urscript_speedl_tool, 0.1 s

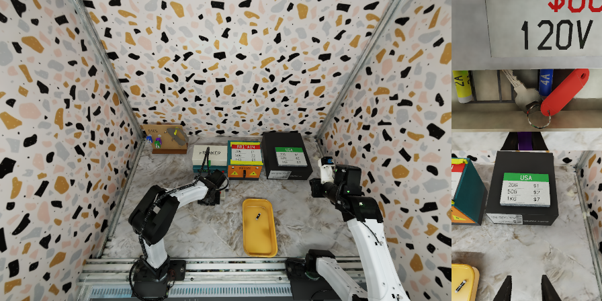R 370 653 372, 0 70 71, 100 -1 1, 30. L -62 884 392, 0 98 21, 100 0 -2, 12. Camera 905, 1 78 63, 100 -2 0

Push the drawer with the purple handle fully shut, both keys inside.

speedl(in_tool([0.000, 0.000, 0.000, 0.00, 0.00, 0.00]), a=5) # right
rq_move(174) # right
speedl(in_tool([-0.063, -0.006, -0.013, 0.02, -0.25, 0.01]), a=5) # left
rq_move(255) # left
